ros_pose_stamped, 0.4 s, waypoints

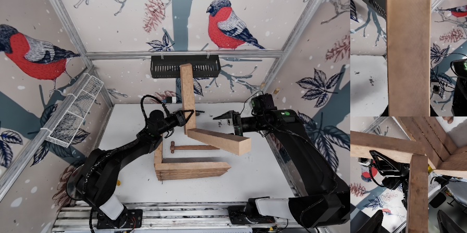R 274 -136 331, 14 93 -35, -67 -17 -72, 75. L 394 -35 297, 50 -86 6, -62 -31 72, 30. Camera -51 48 798, 64 -1 -77, -3 -100 -1
right_pose: {position: {x: 0.2737, y: -0.1361, z: 0.3307}, orientation: {x: -0.749, y: 0.335, z: 0.154, w: 0.551}}
right_gripper: {position: 0.0747}
left_pose: {position: {x: 0.3944, y: -0.0346, z: 0.2966}, orientation: {x: 0.681, y: -0.084, z: 0.437, w: 0.581}}
left_gripper: {position: 0.0296}

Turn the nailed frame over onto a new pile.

right_pose: {position: {x: 0.2663, y: -0.1297, z: 0.3349}, orientation: {x: -0.745, y: 0.334, z: 0.165, w: 0.554}}
right_gripper: {position: 0.0756}
left_pose: {position: {x: 0.3976, y: -0.0373, z: 0.3243}, orientation: {x: 0.635, y: -0.084, z: 0.469, w: 0.609}}
left_gripper: {position: 0.0000}
